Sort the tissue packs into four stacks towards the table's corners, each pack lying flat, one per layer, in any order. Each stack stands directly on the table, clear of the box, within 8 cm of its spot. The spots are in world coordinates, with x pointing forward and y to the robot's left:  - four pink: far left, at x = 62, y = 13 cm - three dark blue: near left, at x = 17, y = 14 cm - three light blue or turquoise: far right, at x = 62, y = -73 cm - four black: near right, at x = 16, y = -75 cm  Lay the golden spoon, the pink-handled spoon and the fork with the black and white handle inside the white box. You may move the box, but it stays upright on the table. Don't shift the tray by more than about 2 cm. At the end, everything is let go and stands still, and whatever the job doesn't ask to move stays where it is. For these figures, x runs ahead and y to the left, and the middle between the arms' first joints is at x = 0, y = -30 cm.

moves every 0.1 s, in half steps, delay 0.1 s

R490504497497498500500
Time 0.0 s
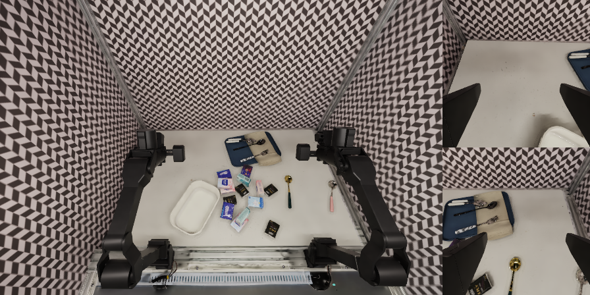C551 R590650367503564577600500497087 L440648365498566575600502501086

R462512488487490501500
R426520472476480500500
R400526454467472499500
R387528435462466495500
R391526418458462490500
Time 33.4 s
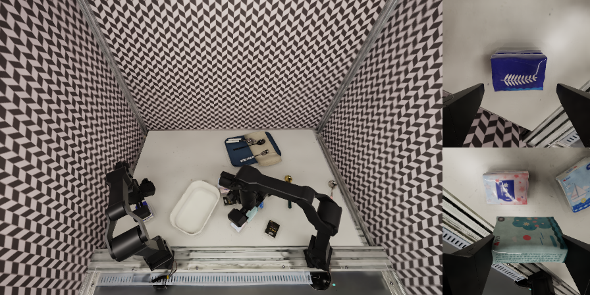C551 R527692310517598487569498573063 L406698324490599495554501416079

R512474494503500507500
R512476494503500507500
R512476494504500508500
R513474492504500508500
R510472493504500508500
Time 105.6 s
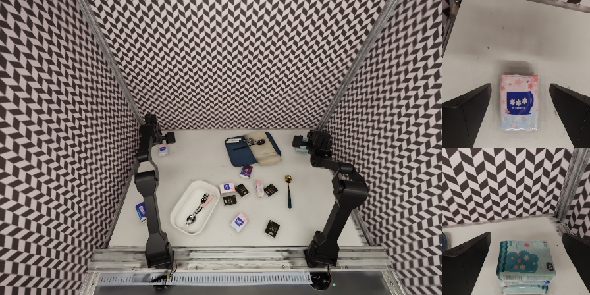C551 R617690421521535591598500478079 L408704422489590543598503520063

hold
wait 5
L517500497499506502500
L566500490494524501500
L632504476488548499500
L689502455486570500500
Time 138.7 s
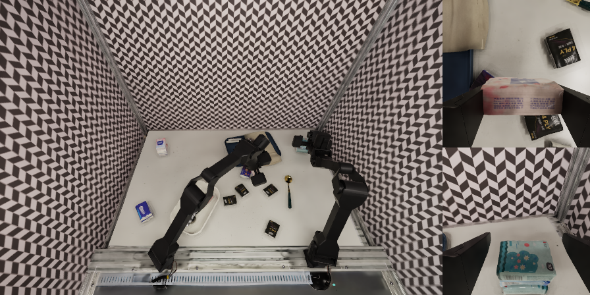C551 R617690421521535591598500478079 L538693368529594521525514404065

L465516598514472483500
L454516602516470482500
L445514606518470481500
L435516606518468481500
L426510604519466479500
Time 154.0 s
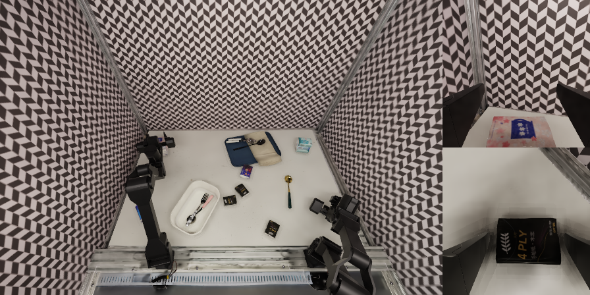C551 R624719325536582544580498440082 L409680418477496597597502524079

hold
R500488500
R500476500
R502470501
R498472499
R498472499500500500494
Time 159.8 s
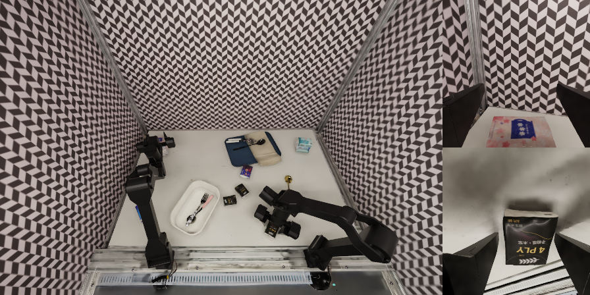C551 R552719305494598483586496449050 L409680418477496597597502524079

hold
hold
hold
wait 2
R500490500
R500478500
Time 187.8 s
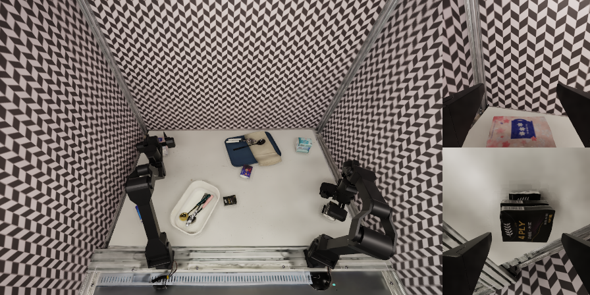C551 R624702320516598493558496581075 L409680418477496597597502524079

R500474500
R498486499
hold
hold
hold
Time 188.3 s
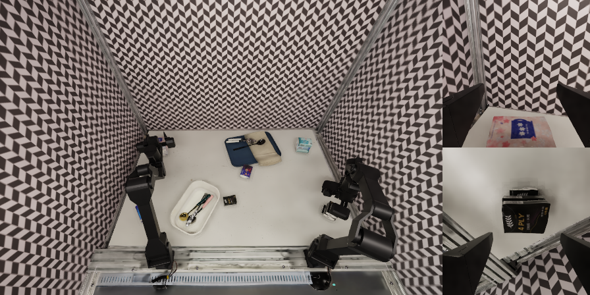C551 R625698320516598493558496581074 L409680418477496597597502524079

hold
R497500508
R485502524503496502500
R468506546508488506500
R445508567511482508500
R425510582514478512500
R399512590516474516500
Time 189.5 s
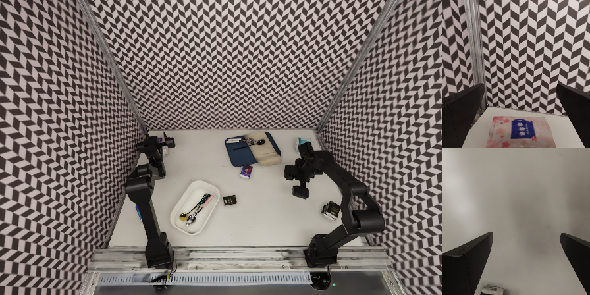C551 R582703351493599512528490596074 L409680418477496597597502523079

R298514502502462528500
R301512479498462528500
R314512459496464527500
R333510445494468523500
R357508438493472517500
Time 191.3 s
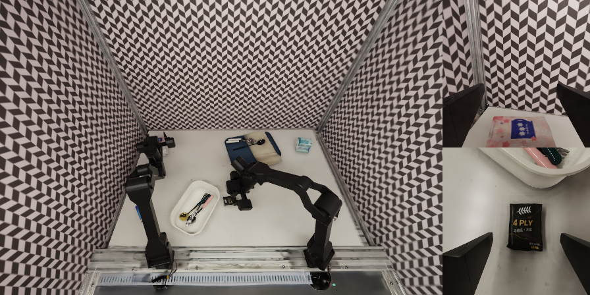C551 R510711337458591495484497599074 L409680418477496597597502524079

R490526497
R488526496
R490524497
R491520499
R493516500
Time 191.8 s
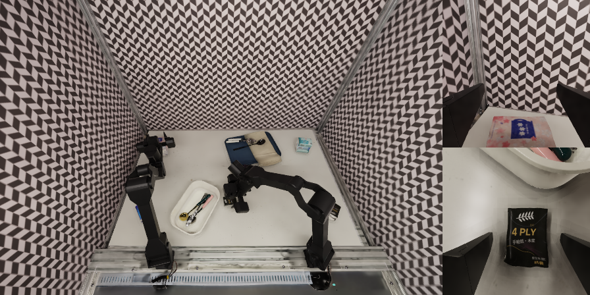C551 R508717336458591495484497599074 L409680418477496597597502524079

R494512498
R498506499500500500462
R500502500500500500462
R501502498500500500476
hold
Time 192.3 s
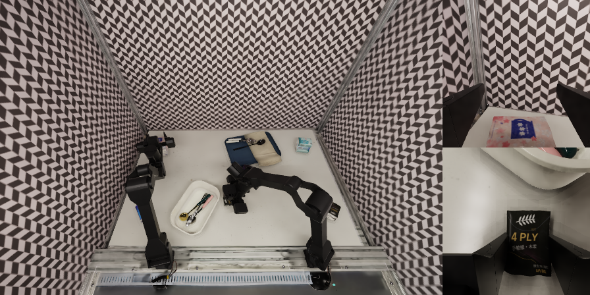C551 R507719336458591495484497599037 L409680418477496597597502524079

hold
hold
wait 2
R500488500
R502476501
R500470500
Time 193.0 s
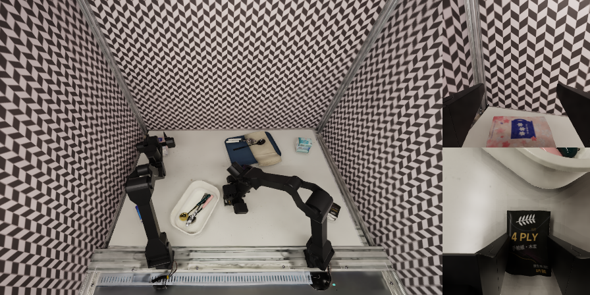C551 R507718336458591495484498599036 L409680418477496597597502523079

R500470500
R500470500
R500470500
R499468502
R499468502
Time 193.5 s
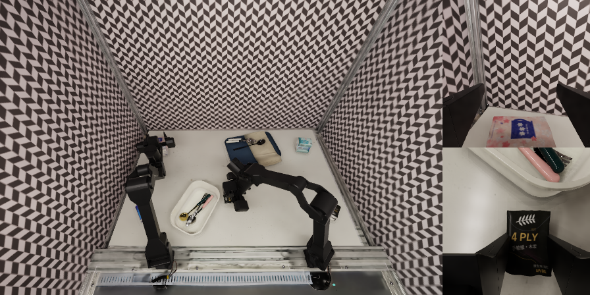C551 R507711336458591495484498599036 L409680418477496597597502523079

R500468500
R500468500
R500468500
R500468500
R500468500
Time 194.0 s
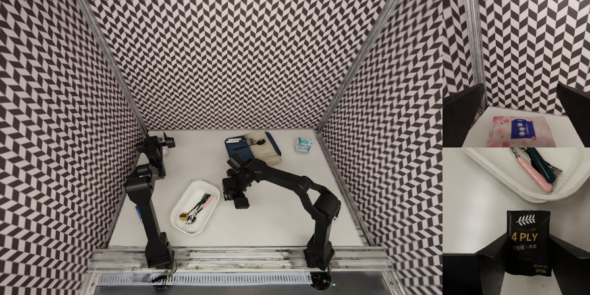C551 R507703336458591495484498599036 L409680418477496597597502523079

R501474498
R500486500
R500496500
hold
hold
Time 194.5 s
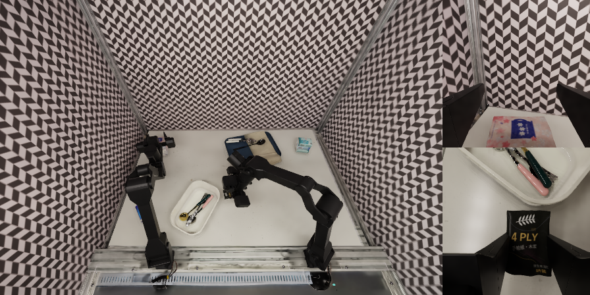C551 R507699336458591495484498599036 L409680418477496597597502523079

hold
R505498506500502500500
R523496519500512500500
R551492536500526497500
R579488551500540497500
R605486560500552497500
R626484560500560497500
R646486557498570496500
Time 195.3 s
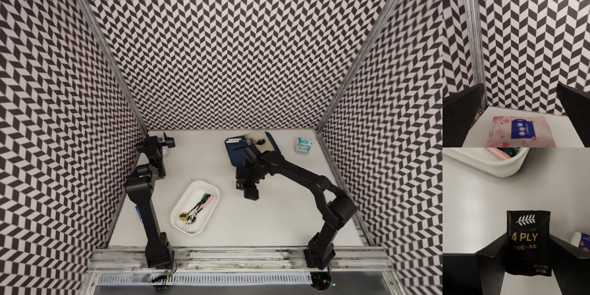C551 R524697347460591508514498599036 L409680418477496597597502523079

R665488548498578496500
R678490533500584497500
R684492513498588499500
R684496493500590500500
R681502473500592500500
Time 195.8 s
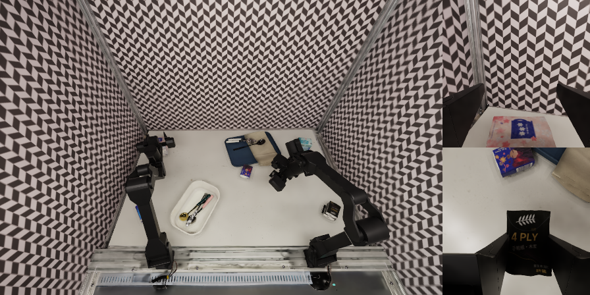C551 R566693355477593530575497566036 L409680418477496597597502523079

R670506454500592500500
R655508441502590501500
R639510429504586501500
R619514422504582501500
R601518420503576500500
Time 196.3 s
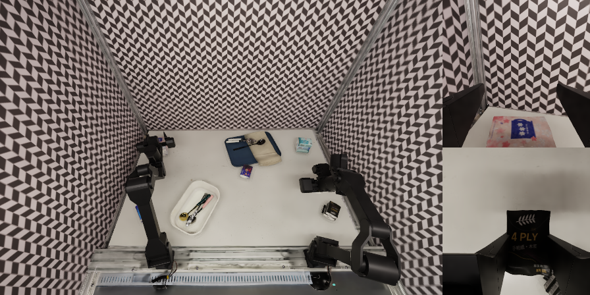C551 R605695343506592538600496493036 L409680418477496597597502524079

R582516423504568501500
R564514430504558501500
R548512443504546501500
R532510459503534500500
R517508476501520498500
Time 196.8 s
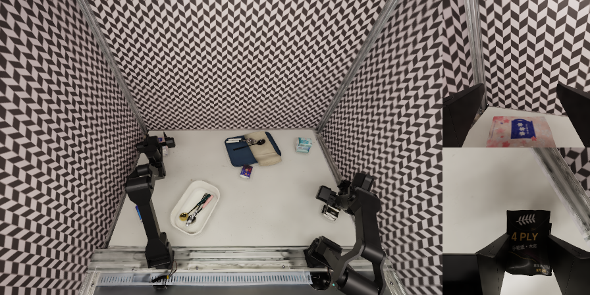C551 R622698327525591533584498445036 L409680418477496597597502524079

R507502490500508500500
R502500497
hold
hold
hold
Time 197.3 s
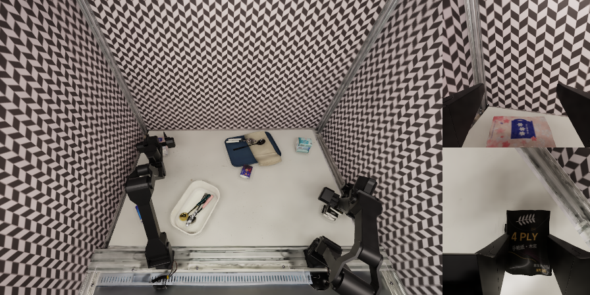C551 R624698324527591532579497439036 L409680418477496597597502523079

hold
R500512500
R500522500
R500524500
R500520500
R500514500
R500510500
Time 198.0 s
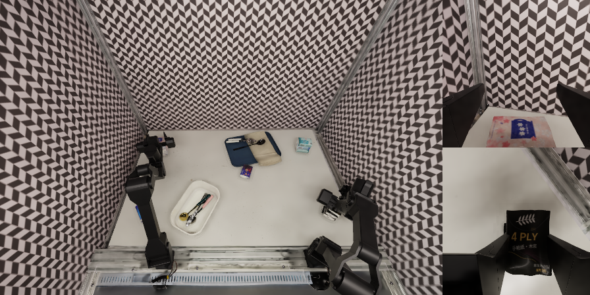C551 R624703324527591532580497440036 L409680418477496597597502523079

R500504500500500500530
R500502500500500500530
R500500500500500500517
hold
hold
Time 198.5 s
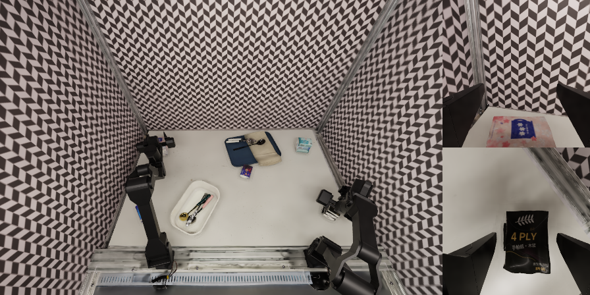C551 R624704324527591532580497440066 L409680418477496597597502523079

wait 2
R500490500
R500478500
R500470500
R500470500
R498470499500500500520
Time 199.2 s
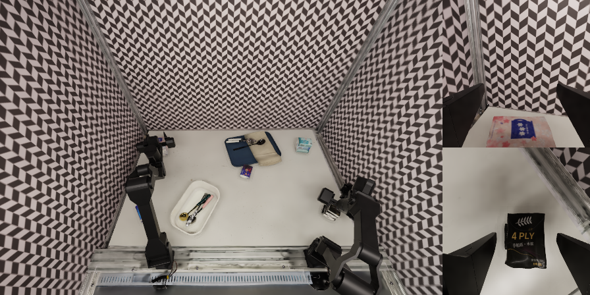C551 R624700324527591532580497440066 L409680418477496597597502523079

R500470500500500500520
R500470500500500500509
R501470498
R498470499
R498470499
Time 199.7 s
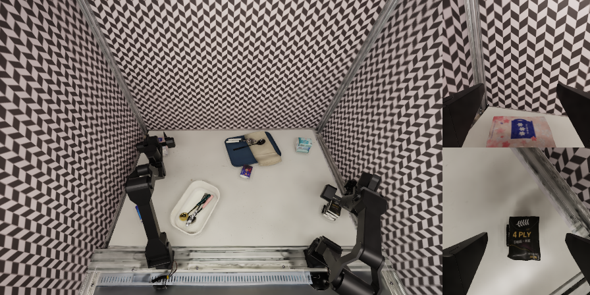C551 R624692324527591532580497440086 L409680418477496597597502523079

R500468500
R500474500
R500488500
hold
hold
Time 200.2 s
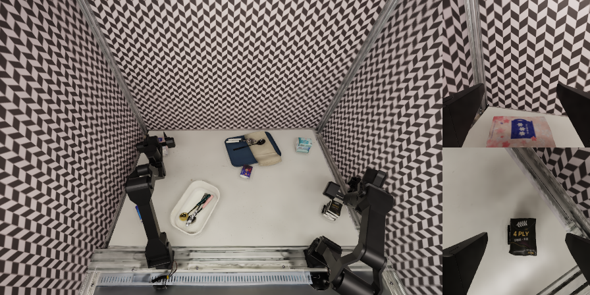C551 R624686324527591532580497440086 L409680418477496597597502523079

hold
L510504503498502499500
L536510511493506495500
L577520520487512494500
L615528525483516490500
L650536523476522488500
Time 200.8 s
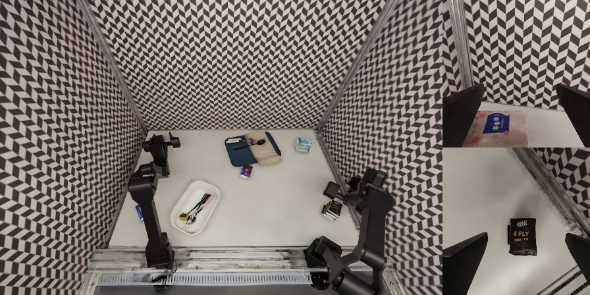C551 R624686324527591532580497440086 L419683420482503598598500518079

L679542514472524488500
L703546497466526489500
L717548474464528492500
L720548450462528498500
L717548426463528503500
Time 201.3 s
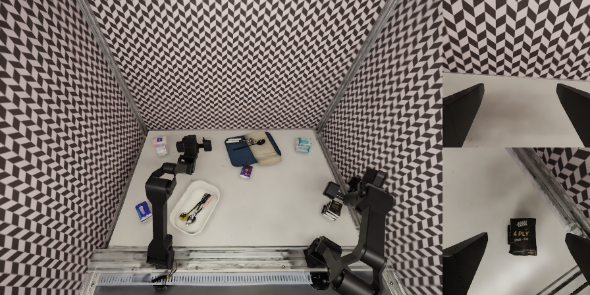C551 R624686324527591532580497440086 L467694419505531595600494497079

L704544406465528507500
L685540391467526509500
L660532381471524514500
L637524379475522514500
L610520387481520513500
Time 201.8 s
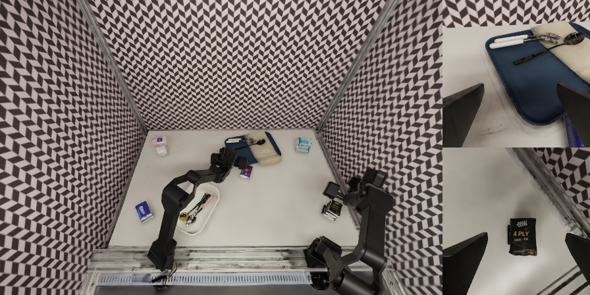C551 R624687324527591532580497440086 L514704393522557579597498475079

L583514404486516512500
L556508427490510510500
L531504456495506507500
L512500484
hold
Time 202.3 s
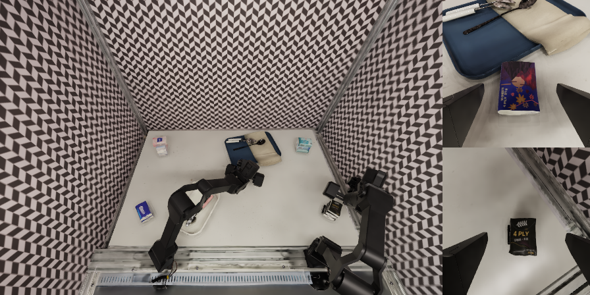C551 R624687324527591532580497440086 L530706374524567571594503465079

hold
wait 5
L501508506500500500491
L505518511500500500491
L504526515
L505526513499498502505
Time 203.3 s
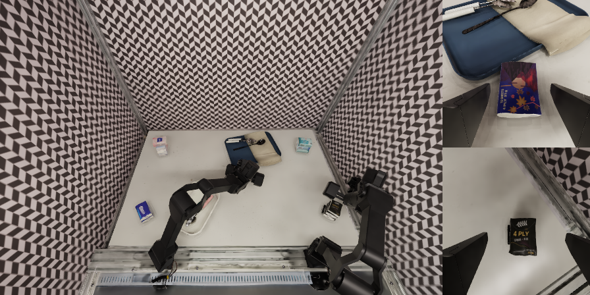C551 R624687324527591532580497440086 L530708375524567571594503465068

L505526513
L507524515
L505522513
L505518511
L504514508
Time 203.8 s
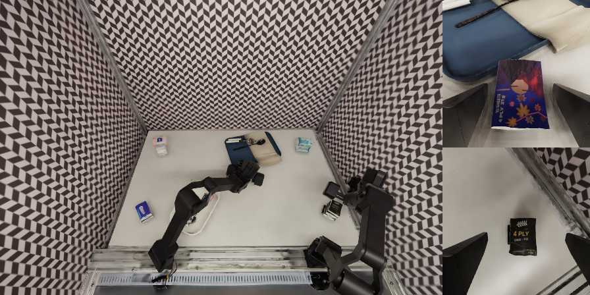C551 R624687324527591532580497440086 L531714379523567571594504466070

L501512506
L500506503500502500469
L500502503500500500469
L500502500500500500483
hold
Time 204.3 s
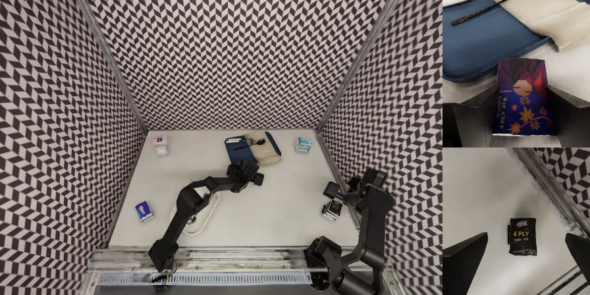C551 R624687324527591532580497440086 L532716380523567571594504466041

hold
hold
hold
L500488500
L498478499
L500468500
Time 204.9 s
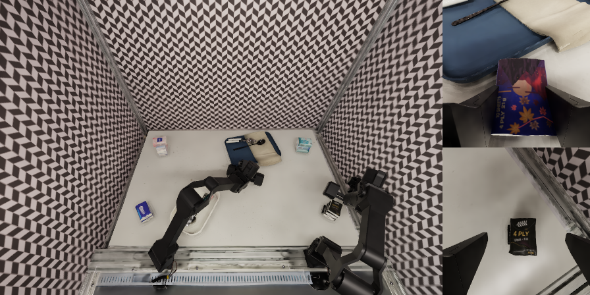C551 R624687324527591532580497440086 L532715380523567571594504466042

L500468500
L500468500
L500468500
L500466500
L500478500
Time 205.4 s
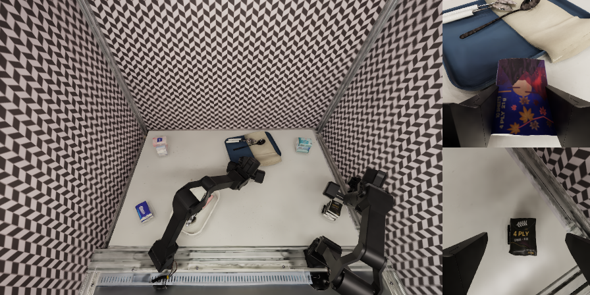C551 R624687324527591532580497440086 L532708380523567571594504466042

L500490500
hold
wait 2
L492496504
L469488512500496500500
L438474522500490500500
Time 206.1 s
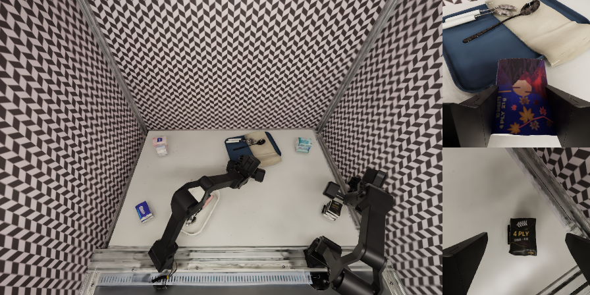C551 R624687324527591532580497440086 L530705380523567571594504466042

L403462529500486500500
L372454532500482500500
L347452526497480500500
L325448516497476500500
L309450497497474500500
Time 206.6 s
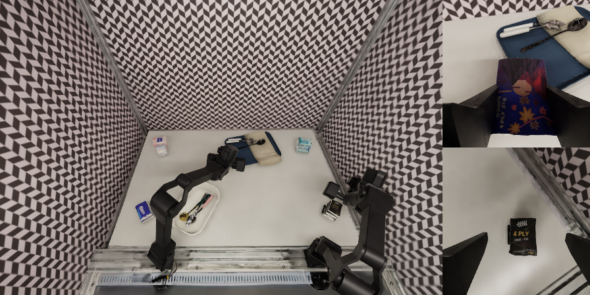C551 R624687324527591532580497440086 L501694387512567573598503480042

L300454478500472500500
L296462456500470500500
L302470433499468502500
L312482413497466500500
L330494397498466499500
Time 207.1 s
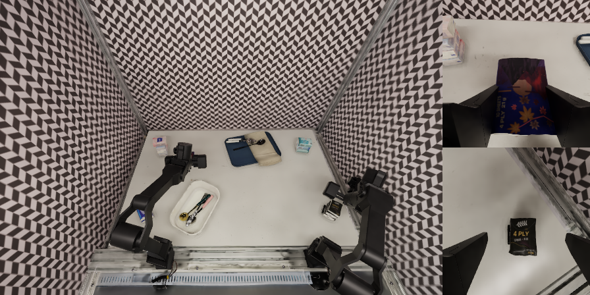C551 R624687324527591532580497440086 L452684377493568573600504507042

L348504385500468500500
L371514381500468500500
L391524381500468500500
L414532385500470500500
L433536394502474501500
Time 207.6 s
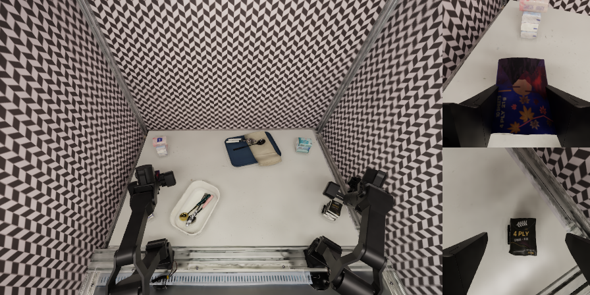C551 R624687324527591532580497440086 L418686349472568568594503535042

L449538405502476501500
L460538418500478500500
L471534433499482502500
L478532448499484502500
L488522465502488501500
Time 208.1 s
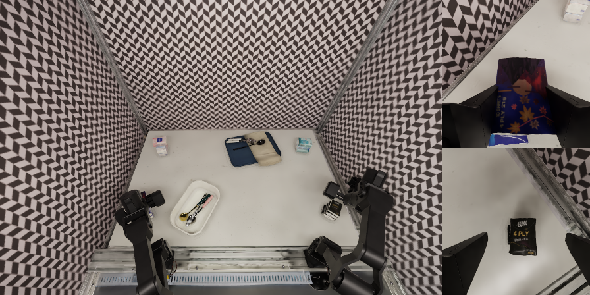C551 R624687324527591532580497440086 L407694328459567561585504553042

L494514481502494501500
L499506492
L500500497
hold
hold
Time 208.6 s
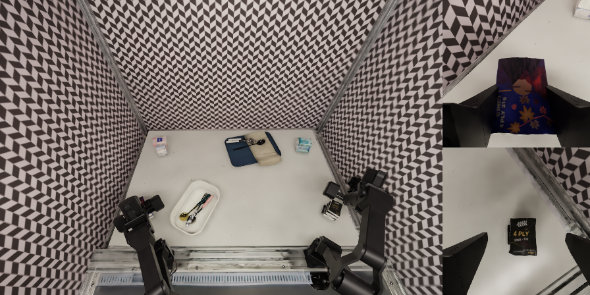C551 R624687324527591532580497440086 L406697324456567560583504556042

hold
L500510500
L500522500
L500524500
L500520500
L500514500
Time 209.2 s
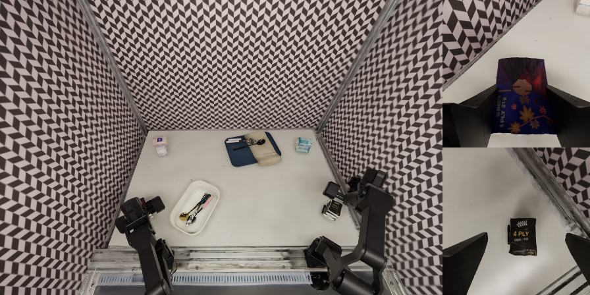C551 R624687324527591532580497440086 L406700324456567560583504556042

L500512500
L500506500498500499527
L500502500498500499527
L500500500500500500516
hold
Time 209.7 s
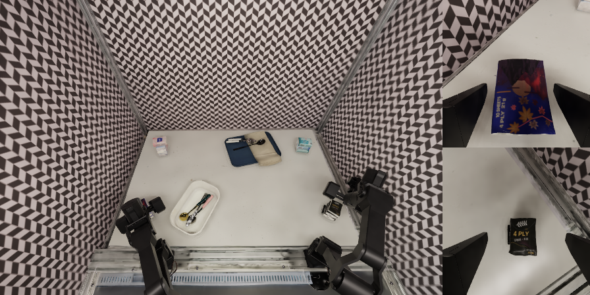C551 R624687324527591532580497440086 L406702324456567560583504556072

hold
hold
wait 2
L500488500
L500478500
L500472500
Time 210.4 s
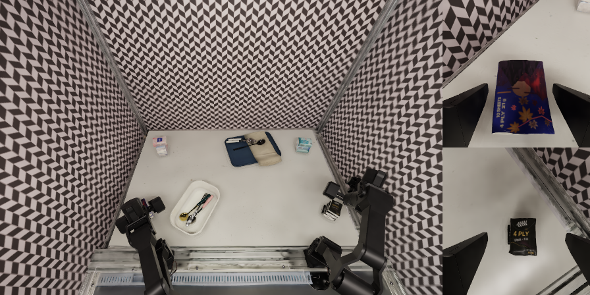C551 R624687324527591532580497440086 L406701324456567560583504556070

L501472498
L500470500500500500516
L500468500500500500516
L500470500500500500508
L500470500
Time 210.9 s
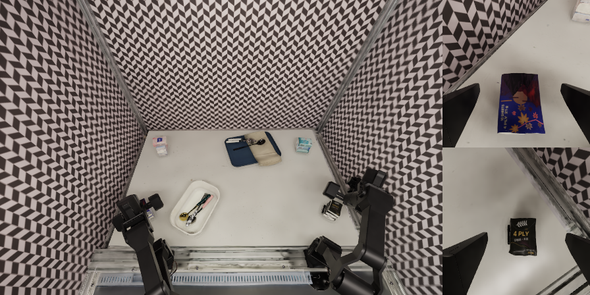C551 R624687324527591532580497440086 L406693324456567560583504556087

L500470500
L500470500
L500472500
L500474500
L500486500
